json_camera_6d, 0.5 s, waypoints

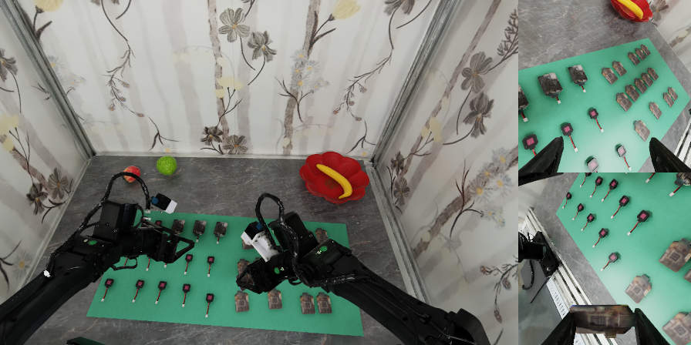R -27 257 723, -72 43 55, 57 -8 82, 51. L -207 176 777, 64 11 76, 74 15 -65, 83. Camera 874, 4 -67 -74
{"right": {"position": [-0.027, 0.257, 0.723], "rotation": [-0.396, -0.900, 0.182, 0.569, -0.085, 0.818], "gripper": 0.051}, "left": {"position": [-0.207, 0.176, 0.777], "rotation": [0.189, -0.982, -0.011, 0.744, 0.151, -0.651], "gripper": 0.083}}

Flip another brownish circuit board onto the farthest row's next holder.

{"right": {"position": [-0.054, 0.205, 0.687], "rotation": [-0.109, -0.931, 0.347, 0.341, 0.293, 0.893], "gripper": 0.040}, "left": {"position": [-0.165, 0.173, 0.714], "rotation": [0.162, -0.905, -0.393, 0.485, 0.420, -0.767], "gripper": 0.083}}
